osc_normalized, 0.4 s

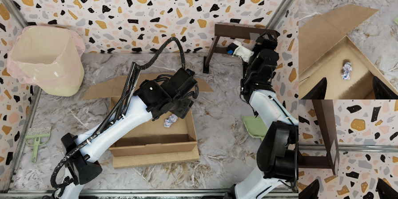R 557 -441 287, 91 -41 -3, 3 0 100, 88. L 333 -104 221, 42 -34 -84, -61 -79 2, 68. Camera -4 -1 850, 48 0 -87, 0 -100 0

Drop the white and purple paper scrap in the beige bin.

[0.000, 0.000, 0.000, 0.000, 0.000, 0.000, -0.90, -0.001, -0.005, -0.001, -0.001, 0.000, 0.002, -0.44]
